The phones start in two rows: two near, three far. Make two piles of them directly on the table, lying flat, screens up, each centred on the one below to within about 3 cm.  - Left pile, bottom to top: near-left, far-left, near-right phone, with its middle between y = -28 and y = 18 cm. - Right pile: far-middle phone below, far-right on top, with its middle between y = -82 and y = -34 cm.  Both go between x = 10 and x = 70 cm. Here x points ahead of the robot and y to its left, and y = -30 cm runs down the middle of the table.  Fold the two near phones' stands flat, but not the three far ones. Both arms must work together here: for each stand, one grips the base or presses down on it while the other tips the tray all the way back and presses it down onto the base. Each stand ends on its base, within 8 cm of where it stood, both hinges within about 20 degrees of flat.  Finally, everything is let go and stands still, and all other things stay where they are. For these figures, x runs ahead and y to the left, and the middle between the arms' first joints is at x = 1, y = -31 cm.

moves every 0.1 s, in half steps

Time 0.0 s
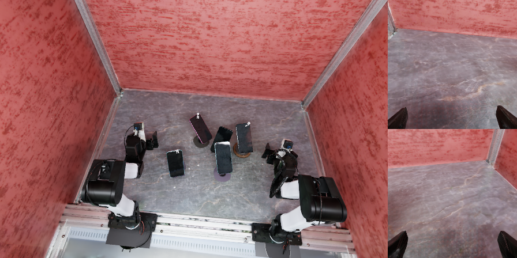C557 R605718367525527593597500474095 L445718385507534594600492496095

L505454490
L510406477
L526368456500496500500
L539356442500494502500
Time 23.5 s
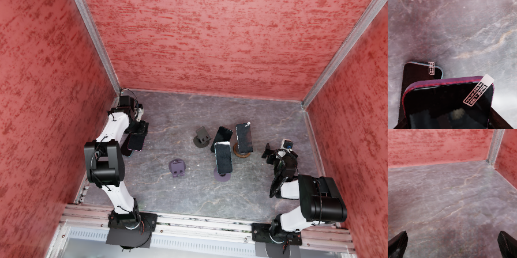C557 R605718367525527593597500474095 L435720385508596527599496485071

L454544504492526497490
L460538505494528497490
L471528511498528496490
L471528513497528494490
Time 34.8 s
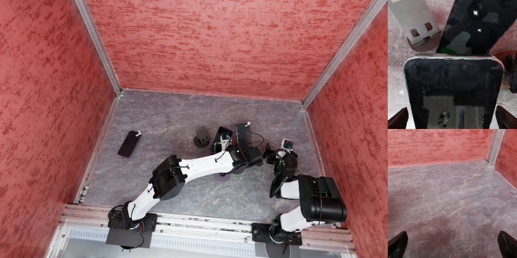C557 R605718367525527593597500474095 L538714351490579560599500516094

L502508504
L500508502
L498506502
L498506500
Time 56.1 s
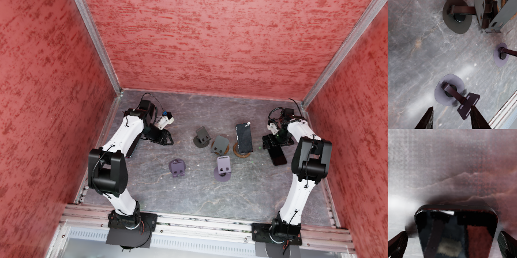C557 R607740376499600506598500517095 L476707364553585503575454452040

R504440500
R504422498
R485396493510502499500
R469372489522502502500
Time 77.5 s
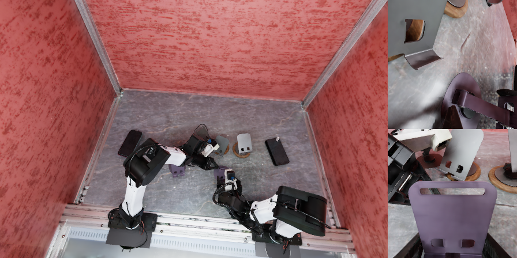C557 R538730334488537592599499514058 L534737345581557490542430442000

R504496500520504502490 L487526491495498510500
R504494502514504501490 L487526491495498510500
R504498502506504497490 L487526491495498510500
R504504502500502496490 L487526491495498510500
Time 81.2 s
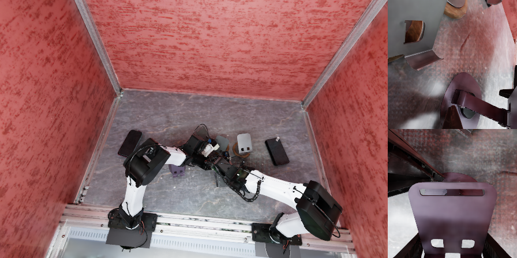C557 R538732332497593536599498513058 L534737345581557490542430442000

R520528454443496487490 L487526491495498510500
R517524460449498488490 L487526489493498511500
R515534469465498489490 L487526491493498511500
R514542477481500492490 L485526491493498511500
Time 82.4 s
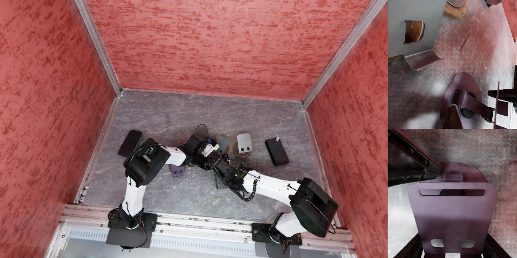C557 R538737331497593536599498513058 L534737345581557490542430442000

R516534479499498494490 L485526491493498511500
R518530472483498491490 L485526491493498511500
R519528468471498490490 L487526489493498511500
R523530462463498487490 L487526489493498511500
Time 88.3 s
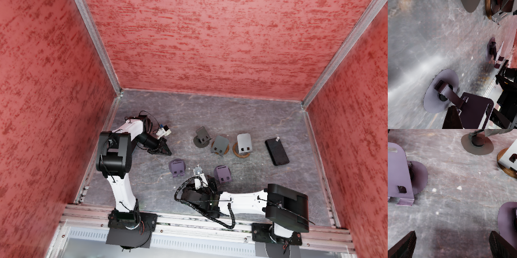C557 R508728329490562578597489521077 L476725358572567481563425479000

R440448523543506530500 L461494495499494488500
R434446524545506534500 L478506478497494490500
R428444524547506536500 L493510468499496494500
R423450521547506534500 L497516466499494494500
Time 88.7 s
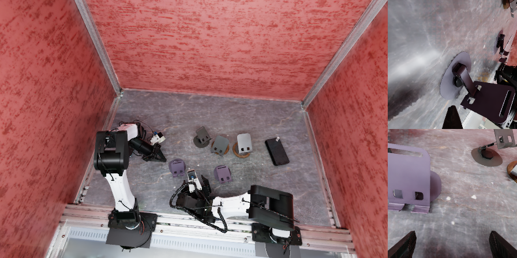C557 R501732330486548587596486523077 L469732350573564476563423490000

R425452518537506533500 L499498494508494495500
R430440522529508536500 L500482518515494493500
R430432524523510538500 L503472530519496492500
R437434519521510536500 L505470530517496492500
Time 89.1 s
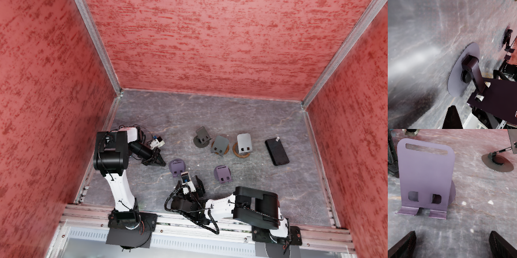C557 R494734332485541590596486523077 L469734348573564475564424492000

R449440516517510533500 L506470528517496492500
R455446514515508531500 L506470526515496493500
R457446512515508529500 L506470526515496493500
R457446512515508529500 L506472522513496493500
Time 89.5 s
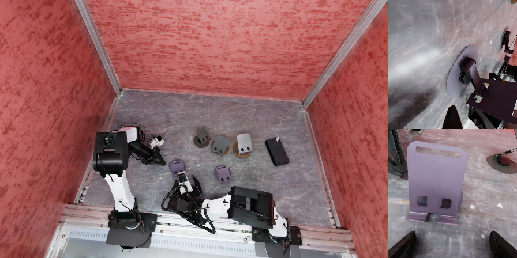C557 R491735333485540590596487523077 L469733349573564478564424489000

R455446512515508529500 L506478518509496493500
R461444511515508529500 L505486514506498495500
R465442511515508529500 L503492508
R471440509515508529500 L502496504
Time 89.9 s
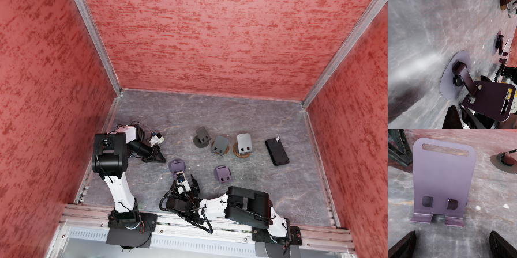C557 R489736333485540590596486523077 L469731351575563481562423487000

R471438509515508529500
R471438509515508529500
R471438509515508529500
R475444508512506527500
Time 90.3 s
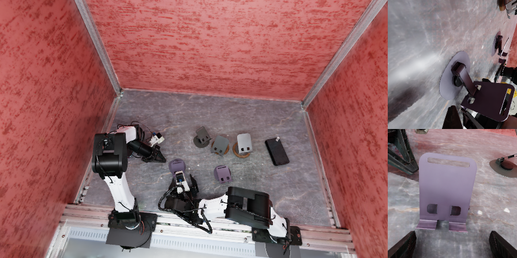C557 R487733333484537592597490521077 L469730351575563481562422487000

R483458508508506521500
R490470505505504516500
R492478503503502512500
R494484501501500508500
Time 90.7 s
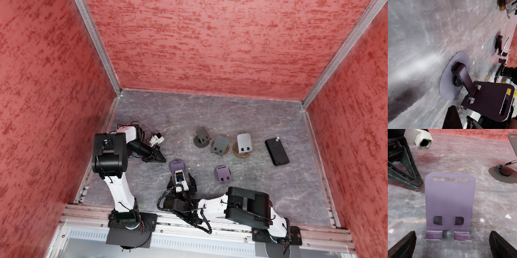C557 R486730334484532593598495519077 L469730351575563481562422487000

R496490500
R498492500
R498492500
R498494498
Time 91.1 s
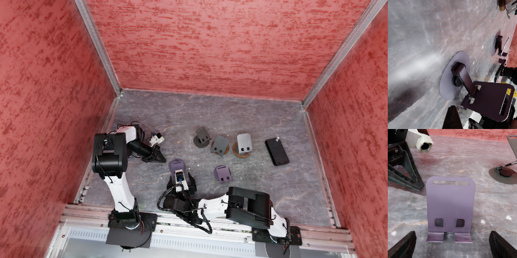C557 R486728334484532593598497518077 L469730351575563481562422487000

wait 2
R500504500
R500504500
R500504500
R500504500
R500504500
R500504498
R500504500
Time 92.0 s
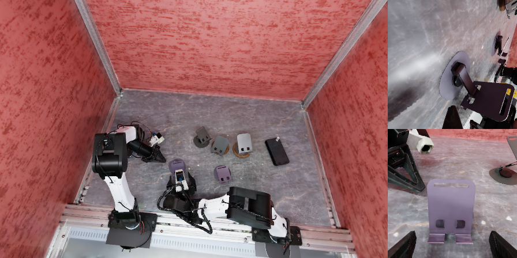C557 R485728334483532593598498518077 L469730351575563481562422488000

R502504500
R493510513496500498500 L520508504
R484514525494500497500 L541514511502498498500
R479516538496500498500 L547524510
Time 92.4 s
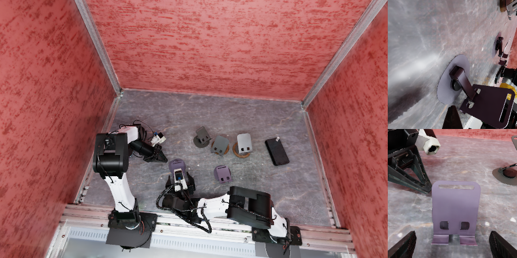C557 R483726335482533593598499519077 L472731352575564481562423487000

R484522546498500500500 L545528504502498498500
R497538538499500494500 L526532502
R501544530499500492500 L514534501500498498500
R498536518499500494500 L506532497
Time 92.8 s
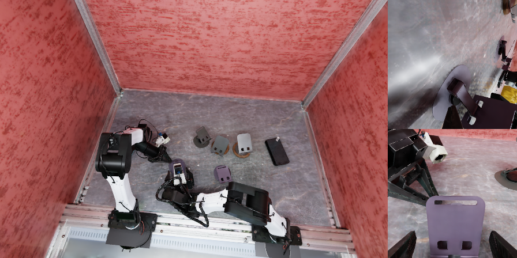C557 R483728341483534593598499518077 L476734352574565483563424485000

R497528512 L503532492496500496500
R497524508 L501534488492500497500
R497524508 L499536486492500497500
R499524508 L495538486492500497500
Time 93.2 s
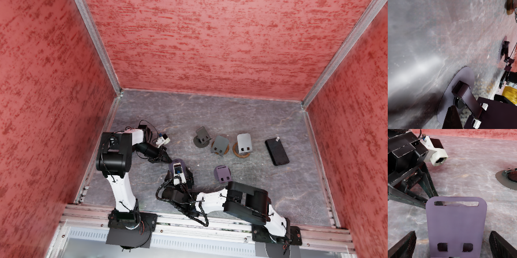C557 R483728341483534593598500519077 L476736352574565483563424486000

R499524508 L495534484494500497500
R501522506 L495534486496502496500
R500512504 L493534487
L495532488
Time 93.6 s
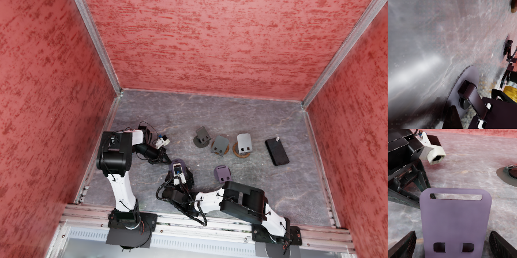C557 R483732342484534592598498518077 L475737352574564482563424486000

R498496500 L495528488
L495528488
L495528488
L497528488
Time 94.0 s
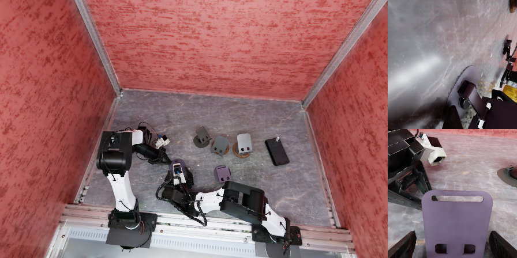C557 R483731342483534593598498519077 L475737352575563482562423486000

L495528488
L495528488
L495528488496502504500
L493526489497504508500
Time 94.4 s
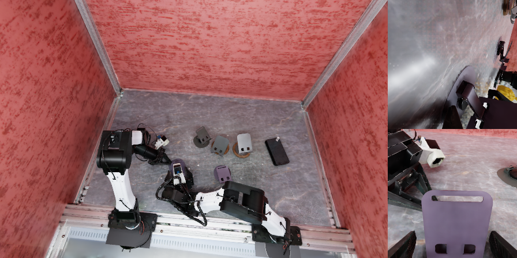C557 R483731342483534593598498519077 L476737351579559483557419488000

L491524491499504510500
L491524491499504512500
L491524491497504512500
L491524491497504512500
L491524491497504512500
L491524491497504512500
L491524491497504512500
L491524491497504512500
L491524491497504512500
R500500500500500498469 L491524491497504512500
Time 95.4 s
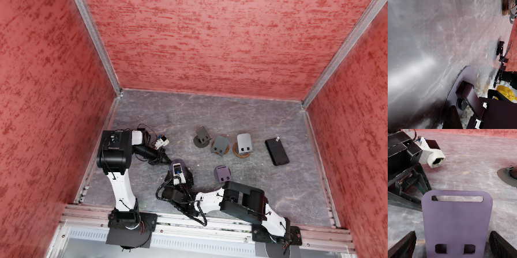C557 R483731342483534593598498518070 L476737351579558483557419488000

R500500500500500498469 L491524491497504512500
R500500500500500498483 L491524491497504512500
R498500500500500500488 L491524491499504512500
R498500500500500500488 L491524491499504512500
R498500500500500498488 L491524491497504512500
R506512495489502493490 L491524491497504512500
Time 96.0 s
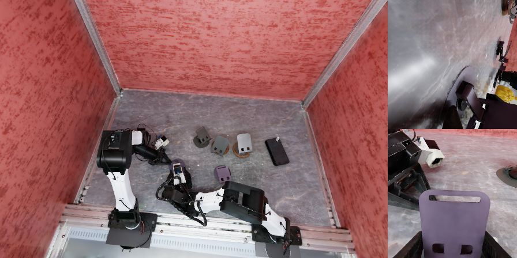C557 R483731342484534593598498518059 L476737351580558483557419488000

R513526493479502488490 L491524491497504512500
R519538488471502484490 L491524491499504512500
R527552486464500479490 L489524491499504512500
R531554483454498478490 L489524491499504512500
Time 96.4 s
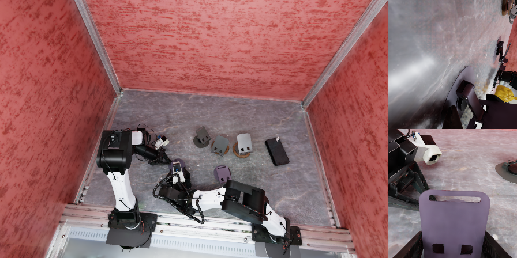C557 R483731342487541590599498515059 L476737351580558483557419488000

R532556481446496475490 L489524491497504512500
R536558479437496473490 L491524491497504512500
R538560475433496474490 L489524491499504512500
R540560474433496474490 L489524491499504512500
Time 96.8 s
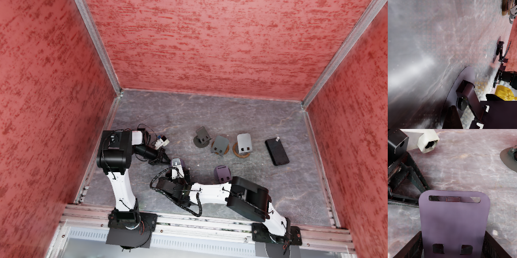C557 R482732343489556582599498514059 L476737351580558483557419488000

R542560472431496472490 L489524491497504512500
R542558470433496472490 L489524491497504512500
R541558466433496472490 L489524491497504512500
R541558464437498473490 L489524491499504514500
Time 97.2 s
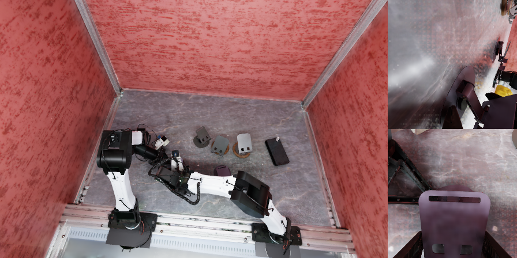C557 R483732343491577563599499516059 L476737351580558483557418489000

R539556463439498473490 L489524491499504514500
R530548471450498478490 L489524491499504514500
R521540482458500484490 L489524491499504514500
R517538485481500488490 L489524491499504514500
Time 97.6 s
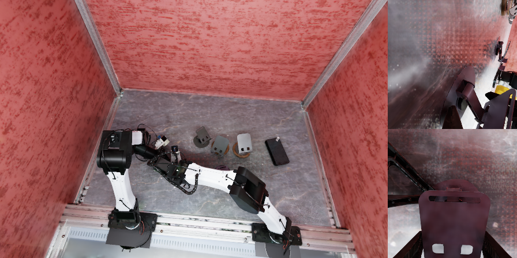C557 R482733343493587549599499516059 L476737351580558483556418489000

R513536489499500492490 L489524491499504514500
R509536493514500497490 L489524491499504514500
R506532501522500500490 L489524491499504514500
R516542495526500496490 L489524491497504514500
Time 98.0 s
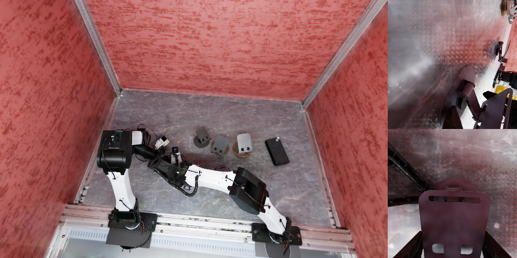C557 R483734343493584553599499515059 L476737351580558483556418489000

R525554486525498492490 L489524491497504514500
R529554481509498489490 L489524491497504514500
R532554479488498483490 L489524491497504514500
R538554473472496478490 L489524491497504514500
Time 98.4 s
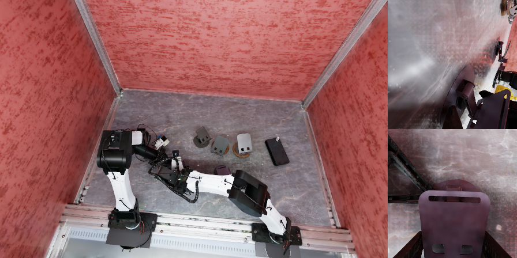C557 R483735343491579561599499515059 L476737351580557483556418489000

R541558466462496475490 L489524491497504514500
R541558462452496474490 L489524491497504514500
R543556460443496473490 L489524491497504514500
R543554460439496473490 L489524491497504514500
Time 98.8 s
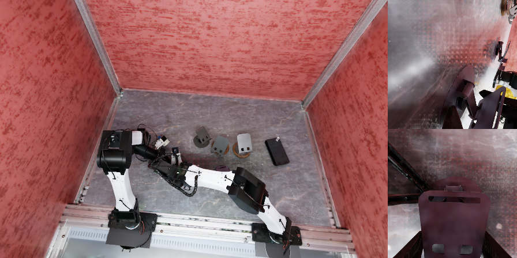C557 R483735343493587549599499515059 L476737351580557483556418489000

R541552460437496473490 L489524491497504514500
R535546467446496475490 L489524491497504514500
R532542473454498478490 L489524491497504514500
R530540475464496481490 L489524491497504514500
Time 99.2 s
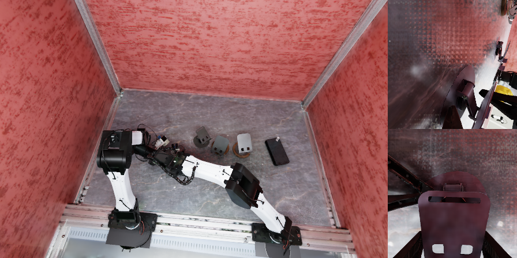C557 R482736343496595531599499514059 L476737351580557483556418489000

R523532484479496488490 L489524491497504514500
R513522493493496493490 L489524491499504514500
R513522493495498492490 L489524491497504514500
R513522493495498490490 L489524491497504514500
R513522493495498490490 L489524491497504514500
R513522493495498492490 L489524491497504514500
R513522493495498492490 L489524491497504514500
R513522493495498492490 L489524491497504514500
R513522493495498492490 L489524491497504514500
R513522493495498492490 L489524491497504514500
R513522493495498492490 L489524491497504514500
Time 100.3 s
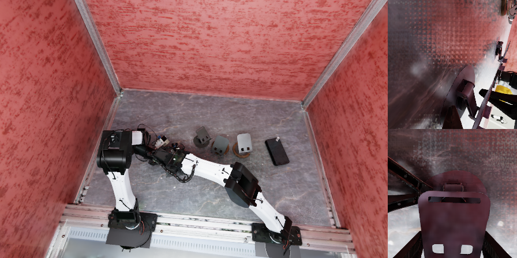C557 R483736343496596529599499515059 L476737351580557483556418489000

R513520493495498492490 L489524491497504514500
R513520493495498492490 L489524491497504514500
R511520493495498492490 L489524491499504514500
R511520493495500492490 L489524491497504514500
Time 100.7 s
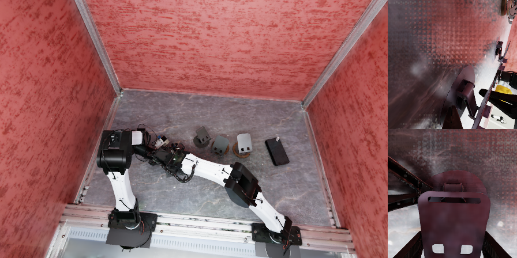C557 R483736343497596529599499515059 L476737351580557483556418489000

R512518495495500494490 L489524491497504514500
R512518495497500494490 L489524491497504514500
R511518493497500494490 L489524491499504514500
R511518493495500494490 L487524491499504514500
R512518495495500494490 L489524491497504514500
R512518495495500494490 L489524491497504514500
R511518493497500494490 L489524491497504514500
R512518495497500494490 L489524491497504514500
R512518495497500494490 L489524491497504514500
R506508497498500496490 L489524491499504514500
R500500500500500500490 L489524491497504514500
R500500500500500500514 L489524491497504514500
R500498500500500500510 L489524491497504514500
R500484498500500500507 L490506495497504514500
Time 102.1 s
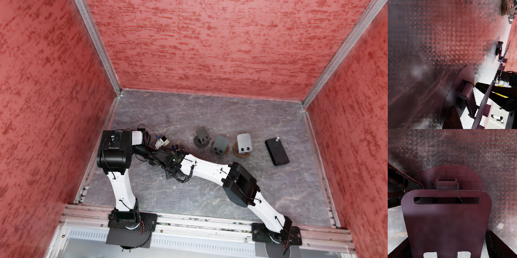C557 R484739342500596527599496516069 L476737351580557483556418489000

R490448501505502508500 L492488497499504514500
R492420497505502508500 L482482498499504514500
R490394495505502508500 L472476498499504514500
R501372492507504511509 L460462501501504512500
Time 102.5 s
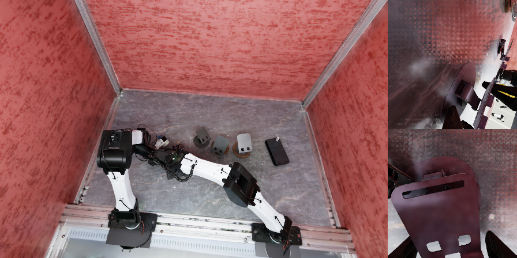C557 R486737340503597524598492517070 L475737351578560481559420489000

R511360491511504515509 L452448502503502510500
R521366488512504517505 L452442506505502506500
R538356481514504519510 L451412518504490502532
R552352475514504521510 L450386530506480497532
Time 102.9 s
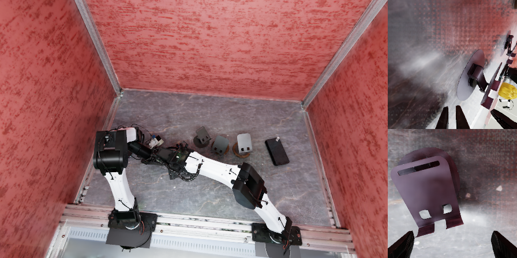C557 R492729337506597523598490517081 L467736351574564479563423490010

R562348471514504521515 L435374542508470495540
R560344473514504523510 L424374547505466494533
R531372485514502523505 L439394535503472494540
R510406497514502521500 L462412519501480492539
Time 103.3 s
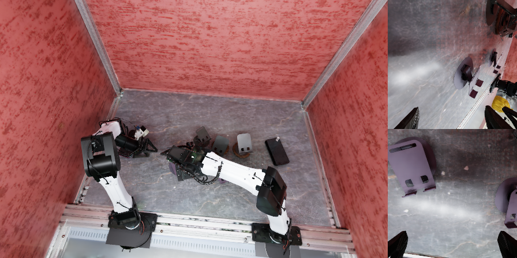C557 R503713331503597524598492517095 L453723359576565495565424499078

R497436506512502517500 L483424508501486492524
R491450507511504515500 L491428507501490492508
R489448509512504517500 L491428511505490494500
R487448509512504517500 L491430515508490495500
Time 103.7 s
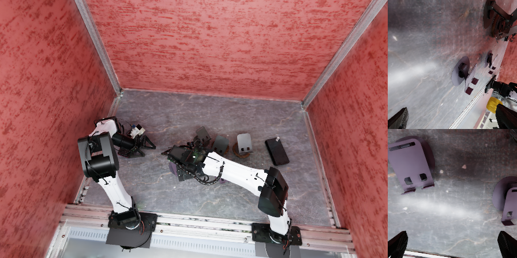C557 R504712331504597523598492517095 L451720359576565496565424504094

R487448509512504517500 L493434513508490495500
R487452509512504517500 L493434513508490495500
R487462509509504513500 L491432513508488495500
R489478509507502509500 L493436511508490495500
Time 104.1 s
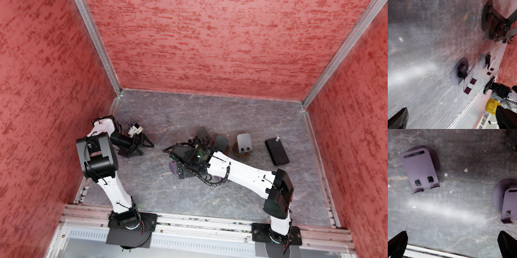C557 R503707331498596527599497516095 L449719360576565497565424505094

R493494509 L499440508508492495500
R496502504 L503442508508492495500
L505444508508494495500
L503444508508494495500
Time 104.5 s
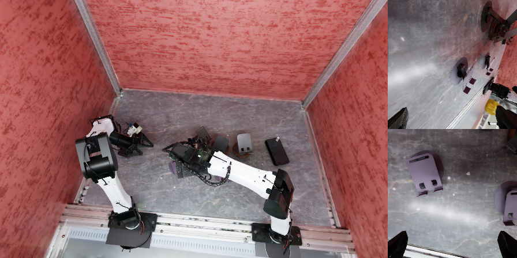C557 R502706332496596528599499516095 L449718360576565498565424506094

L503446508508494495500
L505452508508494495500
R502504500 L506468503503494494500
R502504500 L506484503501496492500
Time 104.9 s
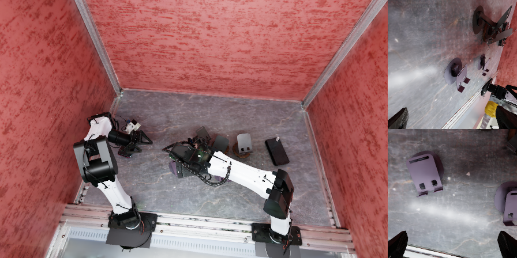C557 R502706332496596529599499516095 L449712361576565501565424504094

R502504498 L504496504499498494500
R502504498 L502500504
R502504500 L500502504
L500504504
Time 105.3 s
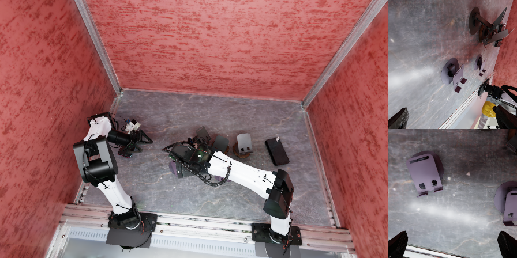C557 R502706332496596529599499516095 L449711361577563502563423505094

R502504498 L500504502
L500506502
L500506502
L500506502
L500506500
L500506500
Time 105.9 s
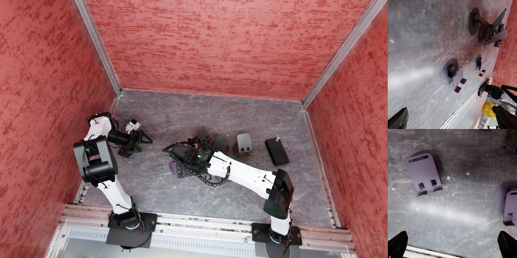C557 R502706332497596528599499516095 L449711361578563502563422505094

L500504500
hold
hold
hold
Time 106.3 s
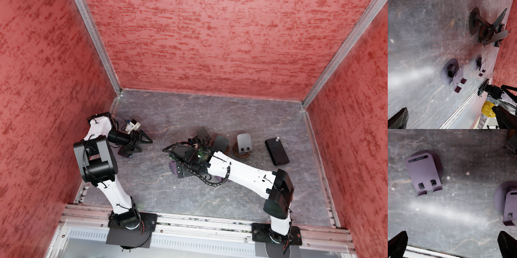C557 R502706332497596528599499516095 L449711361578563502563422505094

hold
hold
hold
hold
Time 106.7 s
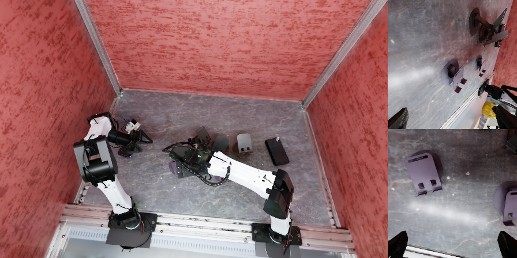C557 R502706332497596528599499516095 L449711361578563502563422505094

hold
hold
hold
hold
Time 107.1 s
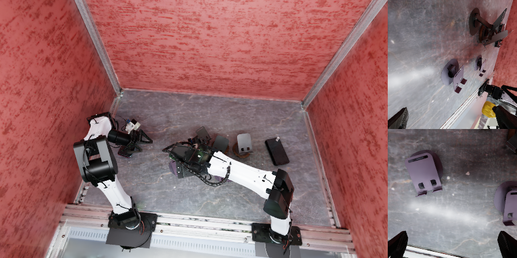C557 R502706332497596528599499516095 L449711362578563502563422505094

done
